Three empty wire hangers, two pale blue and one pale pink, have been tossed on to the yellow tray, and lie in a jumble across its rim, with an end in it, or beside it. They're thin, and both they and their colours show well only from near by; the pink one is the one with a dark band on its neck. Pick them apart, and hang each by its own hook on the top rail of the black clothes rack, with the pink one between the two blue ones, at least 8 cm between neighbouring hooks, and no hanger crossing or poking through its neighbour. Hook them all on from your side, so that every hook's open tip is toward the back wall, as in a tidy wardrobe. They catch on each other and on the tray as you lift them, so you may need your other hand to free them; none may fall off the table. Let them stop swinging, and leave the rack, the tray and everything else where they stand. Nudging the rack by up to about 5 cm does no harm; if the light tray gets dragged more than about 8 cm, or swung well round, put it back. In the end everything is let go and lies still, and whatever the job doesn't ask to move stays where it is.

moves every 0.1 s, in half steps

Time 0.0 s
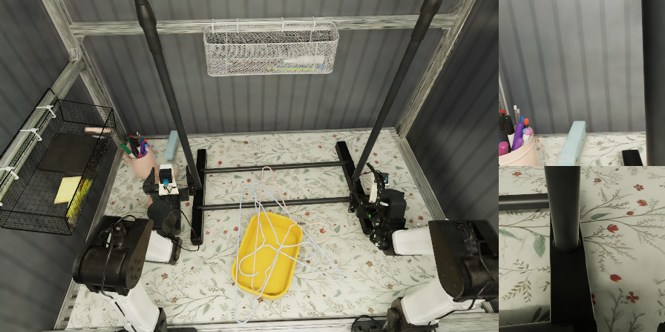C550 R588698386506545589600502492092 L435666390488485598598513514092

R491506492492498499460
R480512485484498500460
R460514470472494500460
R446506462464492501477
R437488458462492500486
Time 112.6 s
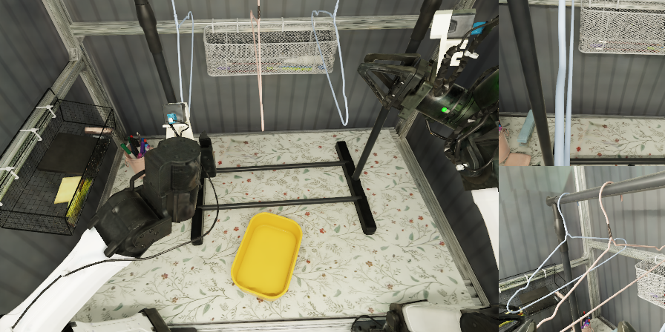C550 R542563359418479553550518585045 L466601359497518598600498503046

L496490501
L497496500
hold
hold
L501504502
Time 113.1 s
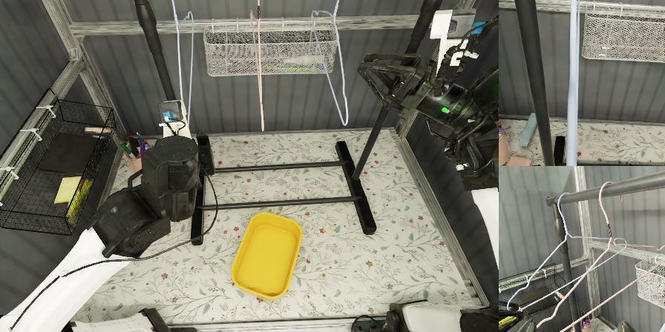C550 R542563359418479553550518585045 L466600359496516599600497505046

L501504502
L501504502
L503504500
L503504500
L501504502
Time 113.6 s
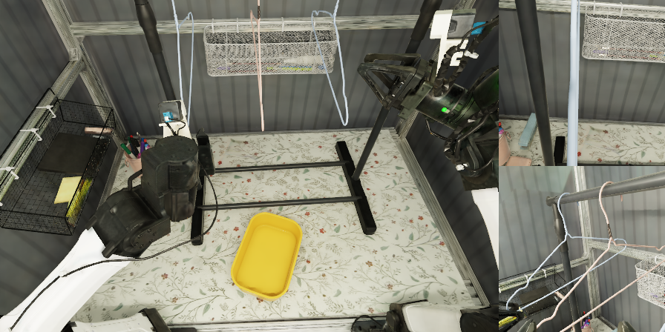C550 R542563359418479553550518585045 L466600359496516599600497505046

L501504502
L501504502
L503504500
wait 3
L502500490
L502498480
L501496466
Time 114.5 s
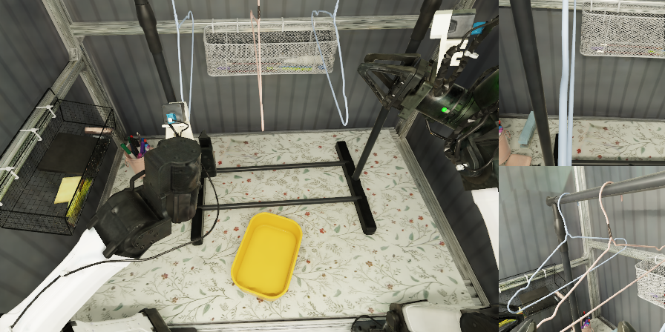C550 R542563359418479553550518585045 L467601357497517598600498503046

L495490455
L484488446500494497500
L475488443500490497500
L468488438503490497500
L463490442504492499500
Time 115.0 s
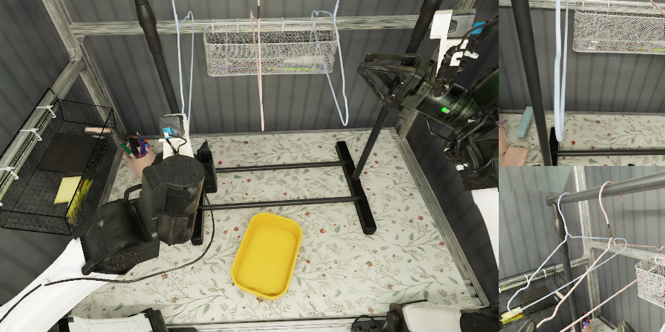C550 R542563359418479553550518585045 L469598348500517599600497500046

L463492455503492500500
L454492473504492499500
L455494483503492497500
L459496487504494499500
L467502491503496500500
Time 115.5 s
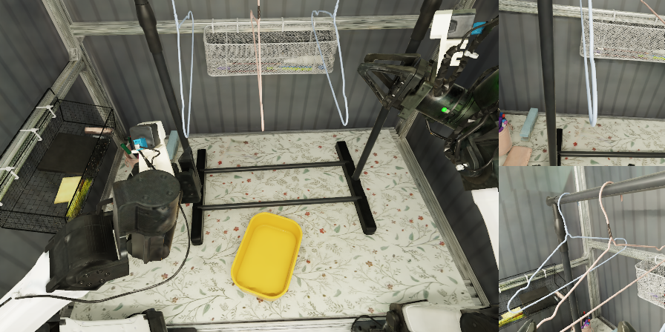C550 R542563359418479553550518585045 L462595341500514599600493501046

L477506493503496503500
L482506497503498503500
L482504497
L483504498503498503500
L489504499
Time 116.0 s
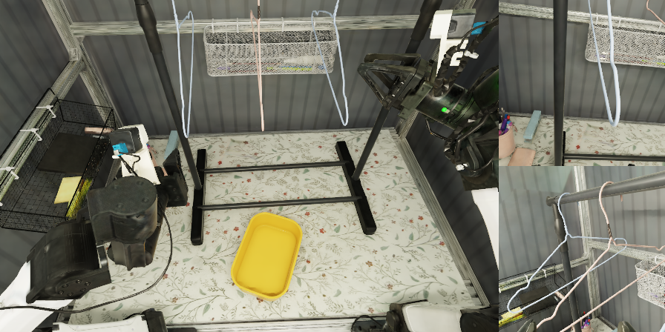C550 R542563359418479553550518585045 L457594339500512599600491501046

L493506501
L498506501
L500508503
L500508503
L500508503
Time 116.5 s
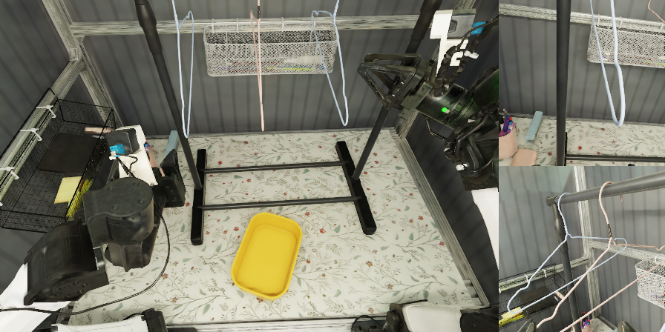C550 R542563359418479553550518585045 L456594339500511599600491501046

L500506503
hold
hold
hold
hold
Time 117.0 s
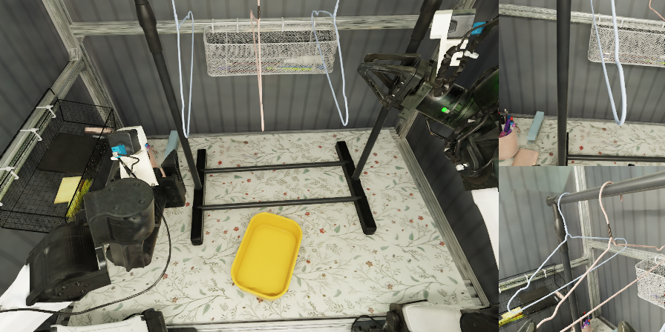C550 R542563359418479553550518585045 L456595339499511599600492501046

hold
hold
hold
hold
hold
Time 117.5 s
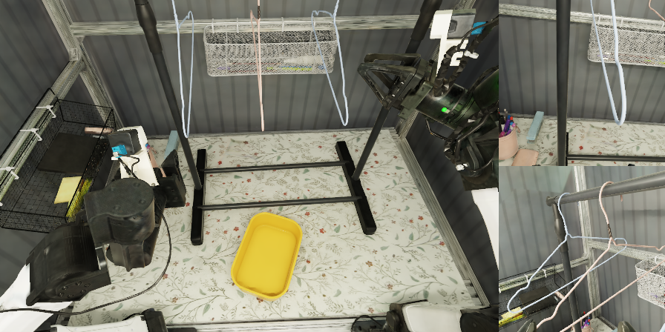C550 R542563359418479553550518585045 L456595339500511599600492501046

hold
hold
hold
hold
hold
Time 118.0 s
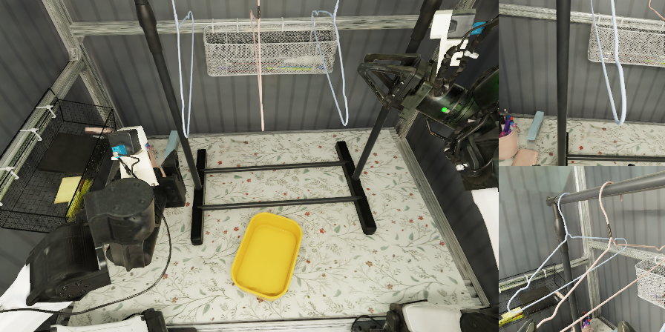C550 R542563359418479553550518585045 L456595339499511599600492501046

hold
hold
hold
hold
hold
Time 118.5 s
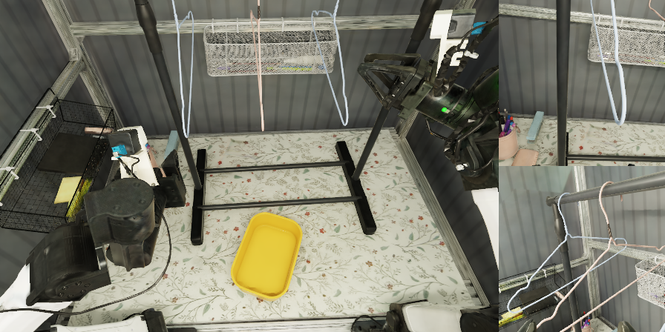C550 R542563359418479553550518585045 L456595339499511599600492501046

done
